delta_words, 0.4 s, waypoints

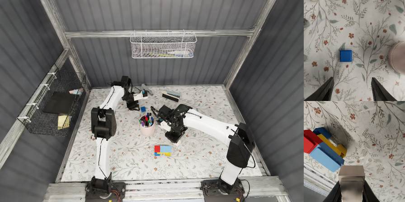R 114 757 348, 1 100 -2, 67 0 74, 31. L -107 791 610, 42 90 13, 23 4 -97, 59. Camera 889, -1 77 63, 100 1 0

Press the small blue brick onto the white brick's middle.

R left 39 up 5 near 16 ccw 21 tipleft 1 close 13 L right 22 down 28 away 18 ccw 3 tipleft 8 open 1
